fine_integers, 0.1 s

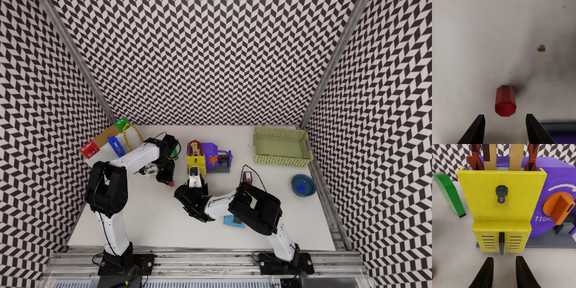R 339 48 82, 95 2 -32, 3 -100 2, 26. L 344 185 60, -1 0 -100, 100 0 -1, 43. Camera -111 -40 878, 63 0 -78, -1 -100 0
33919,4801,8236,-25492,-650,-18348,2638,34353,18451,6007,-22193,-22145,114,4330

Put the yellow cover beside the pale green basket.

34899,5127,7580,-25151,-302,-18540,2619,34348,18453,6008,-22192,-22144,115,4382
